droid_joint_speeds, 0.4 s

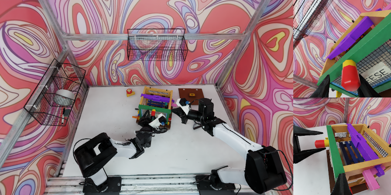R joints 16 77 45 6 -42 -23, 335 -95 222, 47 82 -32, 88 -47 7, 0. L joints -56 96 33 61 -45 48, 332 39 201, 99 -16 -1, -12 -65 -75, 41. Camera -119 63 905, 63 -1 -77, -2 -100 -1

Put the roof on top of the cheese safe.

[0.00, 0.00, 0.00, 0.00, 0.00, 0.00, 1.00, 0.00, 0.00, 0.00, 0.00, -0.02, 0.00, 0.54]
